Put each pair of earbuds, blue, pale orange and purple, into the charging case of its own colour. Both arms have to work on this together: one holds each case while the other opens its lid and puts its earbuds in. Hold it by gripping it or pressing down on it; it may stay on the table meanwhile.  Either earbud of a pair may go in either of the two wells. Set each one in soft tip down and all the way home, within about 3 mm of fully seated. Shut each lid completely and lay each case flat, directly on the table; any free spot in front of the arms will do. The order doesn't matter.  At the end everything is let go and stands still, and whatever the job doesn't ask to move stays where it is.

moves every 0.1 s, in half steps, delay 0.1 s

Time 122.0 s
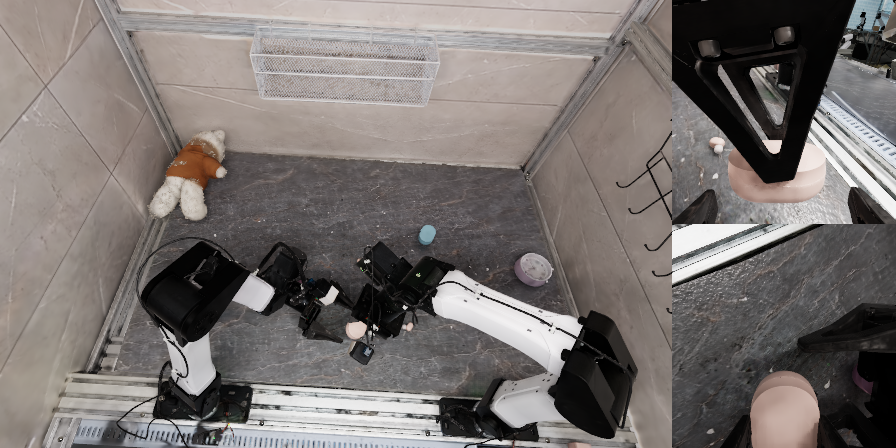C556 R518691312460591494418467546040 L513695314588509454455491411078

L506502500
L512502497
L520504497502502500500
L524506499
L522510505504500500500
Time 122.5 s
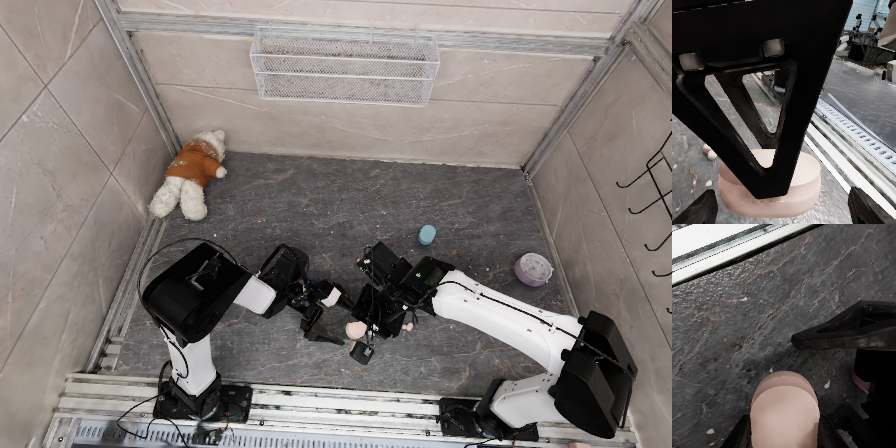C556 R518691312460591494418467546040 L514694312587509452453490412078

L521510509
L515510511
L513510513504496500500
L509510514504494500500
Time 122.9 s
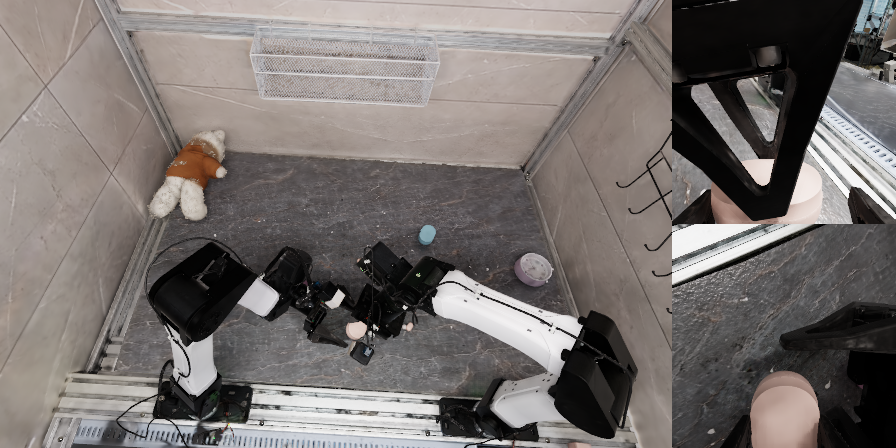C556 R518691312460591494418467546040 L516694311587508451451491413078

L509510514504494502500
L507510512504496502500
L507512510
L507510510
